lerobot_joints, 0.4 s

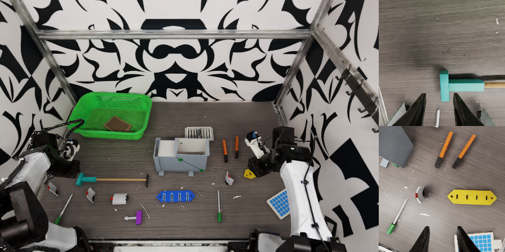R joints -10 69 63 -64 -14 -32, 261 -307 175, 38 18 -91, 42 -91 0, 32. L joints 22 86 55 -43 4 28, 287 407 72, 26 3 -96, -9 -99 -6, 34. Camera -108 -57 884, 62 -1 -79, -1 -100 1
{"right_j1.pos": -10.1, "right_j2.pos": 68.5, "right_j3.pos": 62.7, "right_j4.pos": -63.6, "right_j5.pos": -14.0, "right_j6.pos": -32.3, "right_grip.pos": 35, "left_j1.pos": 22.5, "left_j2.pos": 85.6, "left_j3.pos": 55.0, "left_j4.pos": -42.7, "left_j5.pos": 4.2, "left_j6.pos": 27.9, "left_grip.pos": 38}

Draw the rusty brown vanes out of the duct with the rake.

{"right_j1.pos": -10.1, "right_j2.pos": 68.5, "right_j3.pos": 62.7, "right_j4.pos": -63.6, "right_j5.pos": -14.0, "right_j6.pos": -32.3, "right_grip.pos": 35, "left_j1.pos": 24.8, "left_j2.pos": 83.6, "left_j3.pos": 53.4, "left_j4.pos": -48.3, "left_j5.pos": 5.1, "left_j6.pos": 26.9, "left_grip.pos": 38}
